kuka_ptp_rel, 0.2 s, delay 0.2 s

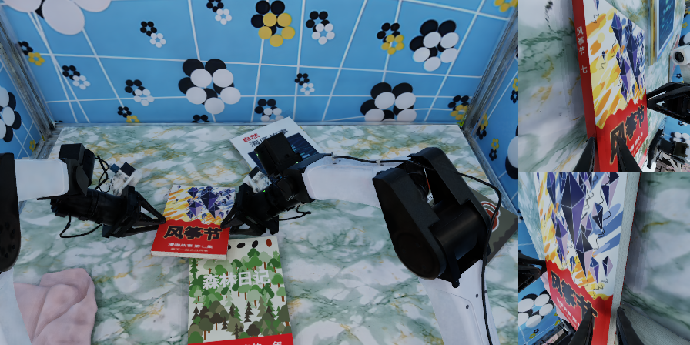R joints 33 129 90 -22 -37 48, 376 62 45, 0 72 -70, -9 -70 -71, 22. L joints 6 113 68 -35 50 -5, 381 213 55, 17 -75 -64, 2 -65 76, 22. Camera -101 12 716, 68 -1 -73, -1 -100 0

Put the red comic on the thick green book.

R: PTP_REL {A1 -0.45, A2 0.66, A3 -0.30, A4 -0.79, A5 1.05, A6 -0.29}
R: GRIP(21.5)
L: PTP_REL {A1 0.43, A2 0.51, A3 -0.06, A4 0.59, A5 -1.70, A6 0.03}
L: GRIP(22.3)
